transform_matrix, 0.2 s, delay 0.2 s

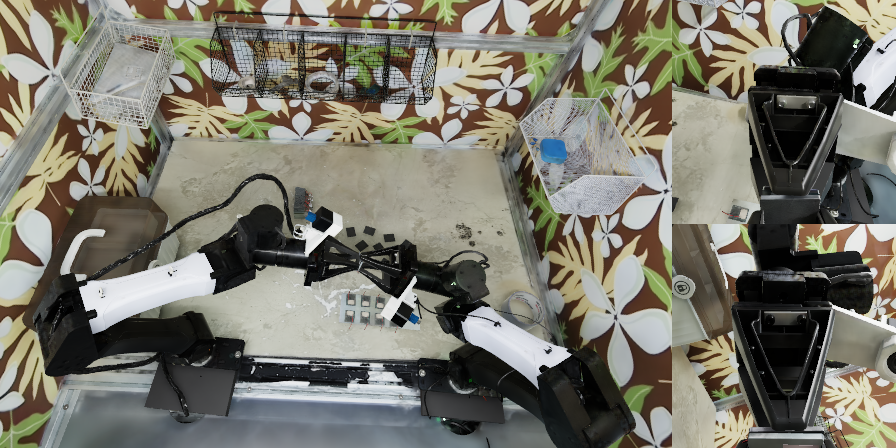R 145 -52 280, 5 98 19, 22 -20 95, 28. L 144 -28 285, 5 -98 -18, -97 -10 24, 22. Camera -169 -16 926, 52 3 -85, 9 -100 2
right matrix: -0.973 0.223 0.055 0.145 0.010 -0.198 0.980 -0.052 0.230 0.954 0.191 0.280; gripper: 0.028
left matrix: 0.250 -0.967 0.053 0.144 -0.160 -0.096 -0.982 -0.028 0.955 0.237 -0.179 0.285; gripper: 0.022

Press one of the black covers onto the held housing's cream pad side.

right matrix: -0.966 0.257 0.010 0.138 -0.035 -0.170 0.985 -0.044 0.254 0.952 0.173 0.276; gripper: 0.015
left matrix: 0.263 -0.965 0.012 0.136 -0.172 -0.059 -0.983 -0.023 0.949 0.257 -0.181 0.282; gripper: 0.008
